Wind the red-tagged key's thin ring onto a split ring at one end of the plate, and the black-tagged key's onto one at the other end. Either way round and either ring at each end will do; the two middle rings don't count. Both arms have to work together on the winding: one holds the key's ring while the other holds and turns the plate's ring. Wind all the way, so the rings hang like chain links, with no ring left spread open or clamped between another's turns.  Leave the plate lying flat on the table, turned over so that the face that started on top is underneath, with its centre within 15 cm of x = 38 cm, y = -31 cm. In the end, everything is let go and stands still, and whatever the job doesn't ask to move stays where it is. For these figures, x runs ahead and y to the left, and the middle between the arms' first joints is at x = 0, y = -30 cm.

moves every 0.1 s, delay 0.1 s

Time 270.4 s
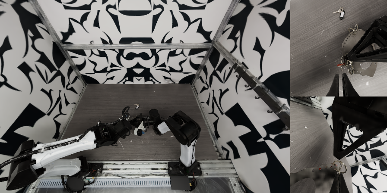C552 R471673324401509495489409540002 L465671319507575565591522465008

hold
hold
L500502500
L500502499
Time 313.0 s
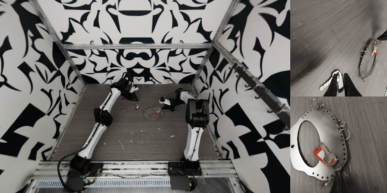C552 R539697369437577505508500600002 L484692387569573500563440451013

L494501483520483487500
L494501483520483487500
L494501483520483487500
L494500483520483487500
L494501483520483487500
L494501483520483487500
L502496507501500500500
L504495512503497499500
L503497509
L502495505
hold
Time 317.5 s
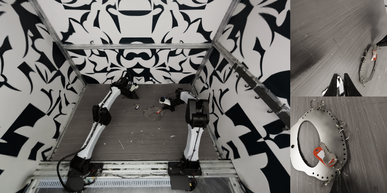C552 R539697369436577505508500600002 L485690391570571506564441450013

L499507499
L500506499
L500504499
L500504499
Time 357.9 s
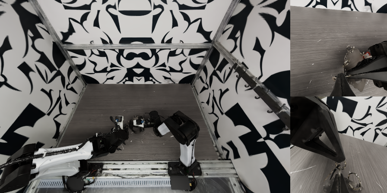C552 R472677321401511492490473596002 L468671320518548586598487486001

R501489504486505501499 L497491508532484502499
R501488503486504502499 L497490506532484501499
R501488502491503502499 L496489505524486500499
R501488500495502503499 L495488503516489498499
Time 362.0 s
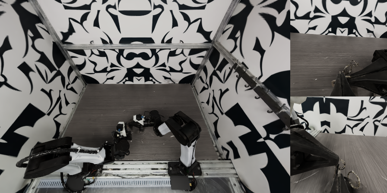C552 R472674322401510495494492600002 L469669321503514599600493498001

R500499502
R500499502
R500499502
R500499502
R500499502
R500499502
R500499502
R500499502
R500499502
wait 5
L499501500500501499499
R500500501500500500499 L498501500
hold
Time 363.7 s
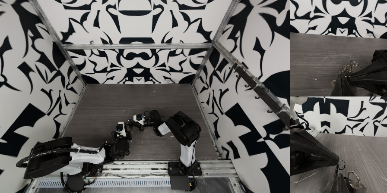C552 R472674322401510495494492599002 L469669321504513599600491497001

hold
hold
hold
hold
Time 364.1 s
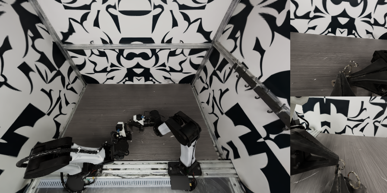C552 R472674322401510495494492599002 L469669321504513599599490497001

hold
hold
hold
L499501500
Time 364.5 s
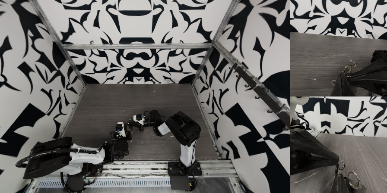C552 R472674322401510495494492599002 L469669321505513599599490497001

R500500500 L499500500500500499499
hold
hold
hold
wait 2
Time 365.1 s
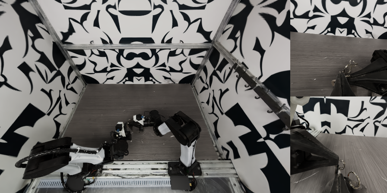C552 R472674322401510494494492599002 L468669321505514599599490496001

hold
hold
L500498499501499499514
L500498498501499499513
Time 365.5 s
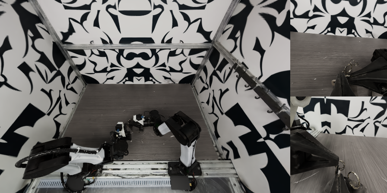C552 R472674322401510494493492599002 L468669321505514599599490496002

L500498496501499499509
L505499493
L507499490500503499500
L507499488499504499500
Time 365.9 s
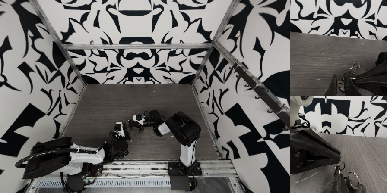C552 R472674322401510494493492599002 L466669321500512599600490501013

R500501502507500500499 L508498489488506499500
R500501503514500500499 L508497492476507498500
R499501504520499501499 L510497495466508498500
R499500504523499501499 L509506495459510500500
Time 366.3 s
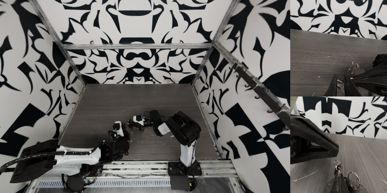C552 R472674322401510494492485599002 L466664320502520598599485501013

R498500505525499501499 L503522493453511505500
R498500505525499501499 L501528488450512505500
R498499506526499502499 L503524485450513503500
R497499507526499502499 L507520483450513500500
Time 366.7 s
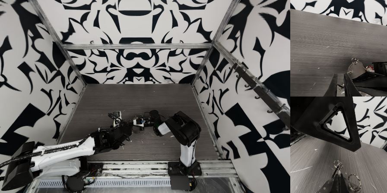C552 R472674322401510494490464593002 L466662325505553585599484504013

R497499507526499502499 L510519482450513499500
R497499508527499502499 L511518481450513498500
R497499508527499502499 L512515480451514497500
R496499509527499502499 L512511479451514496500
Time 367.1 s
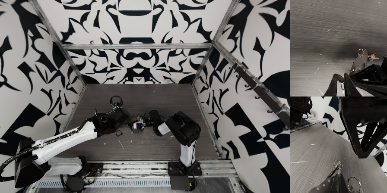C552 R472674322401510494489442581002 L464665327508583555598485509013

R497500508526500502499 L513509478452514495500
R497500509526500501499 L513507477452514494500
R497501508519500501499 L512505475464512494500
R497501508512501501499 L512502473476511494500
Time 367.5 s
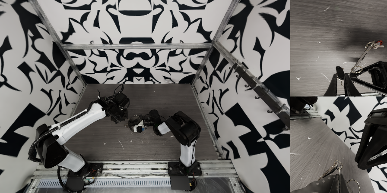C552 R472674322401510494489425565002 L465667330511598518599487510013

R498501507506501501499 L512499473485509495500
R498501507503501500499 L513496479490507495500
R498501507 L514495486494506495500
R498501507 L514495489495505495500
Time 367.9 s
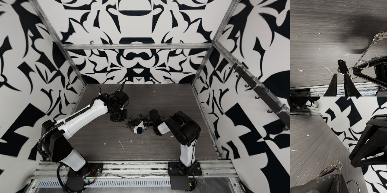C552 R471674323401510494489420559002 L464668326512599505599487509013

R499502506 L513496491496504495500
R500502504 L509499494497503497500
R500501503 L505501496
R500501502 L502501499
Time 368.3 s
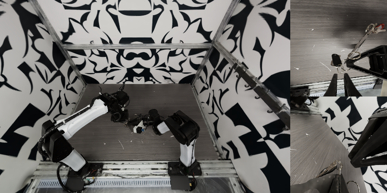C552 R471674323401510494489419558002 L467667323517599501598483505013

hold
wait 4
L499502502503499499500
L499504502505499497500
L499506502506499496500
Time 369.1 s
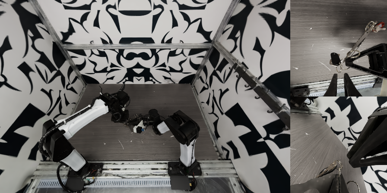C552 R471674324401510494489420558002 L467668323517599500598483505013

L498505502508499495500
L500501504510498493500
L500500505511498493500
L501499505509498494500
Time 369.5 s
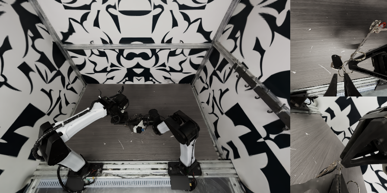C552 R471674324401510494489420558002 L467671322520598504598480504013

L501498506506499496500
L501497506505499497500
L500498504503498498500
L499498502503498498500
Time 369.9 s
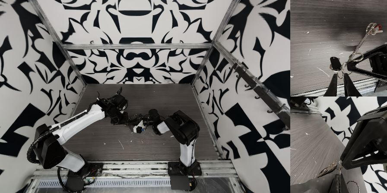C552 R471674324401510494489420558002 L467671323523597508597477503013

L499498502502498499500
L498498501
L499498501
L499499501
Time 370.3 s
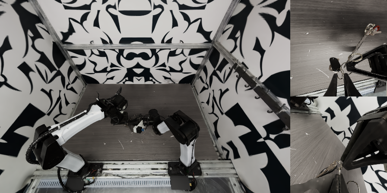C552 R471674324401510494489420558002 L467670323524597509597476503013

hold
hold
hold
hold
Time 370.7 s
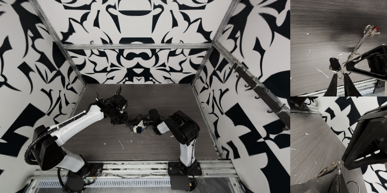C552 R471674324401510494489420559002 L467670324524596511597475504013

L500502500
L500503500
L501504501
L501504501
L502505502
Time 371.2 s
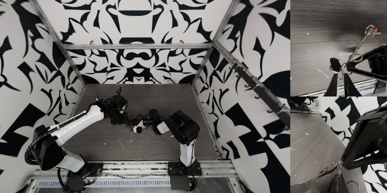C552 R471674324401510494489420559002 L467671324524597511597476504013

L502506502
L502505501
L501505501
L501504501
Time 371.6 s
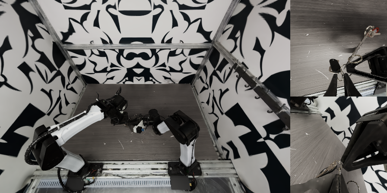C552 R471674324401510494489420559002 L467671324524596511597475504013

L500504501
L501504500
L501504500
L501504500
L500503500
L500502500
hold
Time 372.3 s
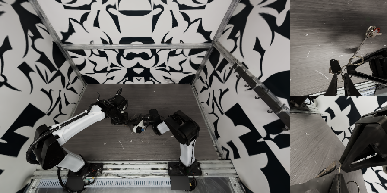C552 R471674324401510494489420559002 L467672324524597511597476504013

hold
hold
hold
hold
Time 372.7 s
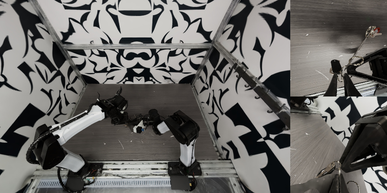C552 R471674324401510494489420559002 L468672324524597510597476504013

hold
L500501499
L501501499
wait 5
L502500499
L503500499
L502500499
hold
hold
hold
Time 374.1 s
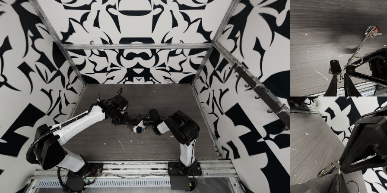C552 R471674324401510494489420559002 L468672324524597511597476504013

L501500499500501500486
L501500499500501500486
hold
R500498500 L498500499
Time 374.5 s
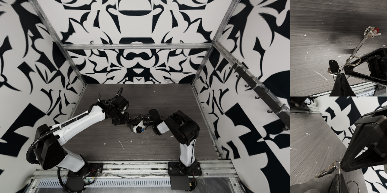C552 R471674324401510494489420559002 L469672324524596511597475504002

hold
L499500498
L499500499
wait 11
R500500499495501500499 L500499500505496497498
R500501498488502500499 L500499499511493494498
R500502496483502500499 L499499498515490491498
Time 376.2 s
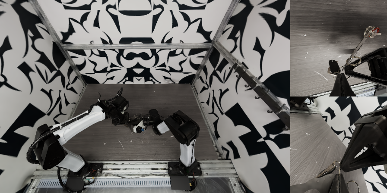C552 R471675324401510495489421561002 L469672324525596513597474504002

R500502495479502500499 L499497500518488490498
R500502497478503500499 L500497503519487489498
R500503498477503500499 L500497504519487489498
R500504497477503499499 L499497505520487488498
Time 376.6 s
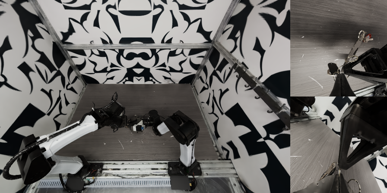C552 R471675322401510494489434574002 L468672322532590530593464506002

R500504497477503500499 L498496506520487488498
R500504498477503499499 L497497506520488487498
R500504498477504499499 L496496506520488487498
R500504498477504499499 L496496506520489486498
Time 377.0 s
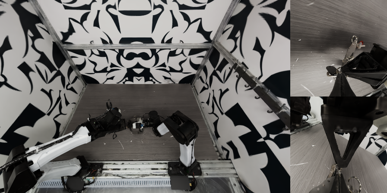C552 R471676321401510493489452587002 L468672321539579548588453507002

R500503498476503499499 L496496506520490486498
R500501499477503500499 L496495507521490485498
R500500498477503500499 L495494508522491485498
R500500498483502500499 L496494507516493489498
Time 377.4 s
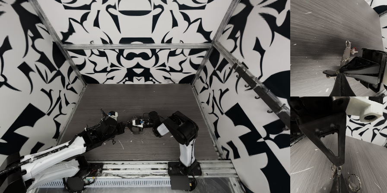C552 R471677321401511495492473596002 L468673320545563563581441502002

R500499498490501501499 L496493507510494492498
R499498498496500501499 L496493507506495495498
R499499497 L496493506505495496498
R500499497 L497494505504496497498
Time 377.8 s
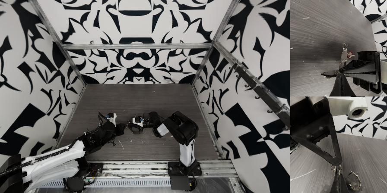C552 R471677322401511496495483598002 L468673321547556569577437499002

R500499496 L497494504504496497498
R500500496 L497495504504496497498
R500500496 L497496504503497498498
R500501496 L498497503502498499498
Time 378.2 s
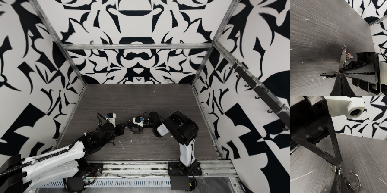C552 R471676322401510497495483598002 L468672321547553571576435499002

R500502496 L498498502
R500502497 L499498502
R501502497 L499499501
R501503497
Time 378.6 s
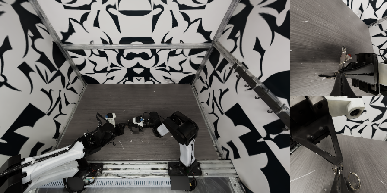C552 R471676322400510497495482598002 L467671322547552572576435498002

R500503497
R500502498
R500502499
hold
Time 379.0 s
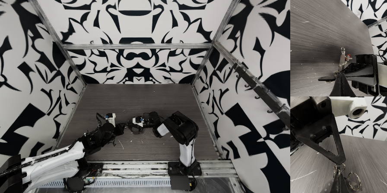C552 R471676321401509495494483598002 L467671322546552572575434498002

hold
R500502501
hold
hold
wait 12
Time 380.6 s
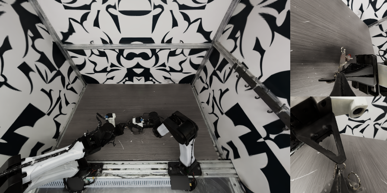C552 R471676321401510495494483598002 L467671322546552572576435499001

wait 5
R500499500493501500499 L500499500503499500498
R500499499486502500499 L500499500507499500498
R500498498480502500499 L500499500510499500498
R500498498476503499499 L500500499512498500498
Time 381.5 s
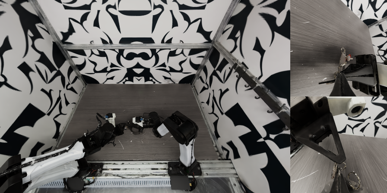C552 R471677321401510495494490599002 L467671322546551573576435497001

R501498498474503499499 L500499499513498499498
R501497497473503499499 L499499499513498499498
R501497497473503499499 L500498499513498499498
R501496496472503499499 L500498500513498500498
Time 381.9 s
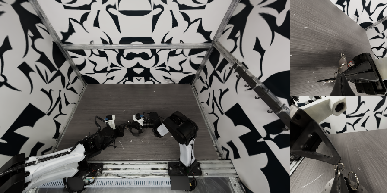C552 R471677321401510495497512599002 L467671321545543578576436491001

R501496496472503499499 L500499500513498500498
R501495495472503499499 L500499500514498499498
R501495493472502499499 L500498499514498499499
R501494492472501500499 L499497499514498498498
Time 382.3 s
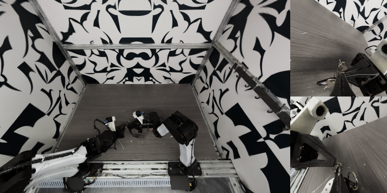C552 R471677321401510497501536593002 L467672321544535583577439485001

R501492492473501500499 L499496499514498498498
R501490494474502500499 L500495498514499498498
R501488494475502500499 L500495497514499498498
R501486496475502501499 L500493497514499497499
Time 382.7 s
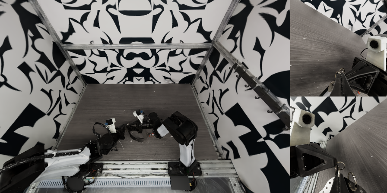C552 R471678320401512496504560580002 L467673321543526587579442479001

R500485497483501502499 L499491497511499496499
R500484497491501503499 L499490497508499496499
R500484497498500503499 L499490497505499496499
R500485497501499503499 L499492497504499496499
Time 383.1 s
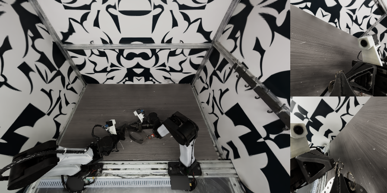C552 R471678320401512496507574567002 L467673321542520588579444475001

R501487497502499503499 L499494497503500496499
R500487497502499503499 L499494497503500496499
R501489497502499502499 L499495497502500497499
R500491498 L499498498
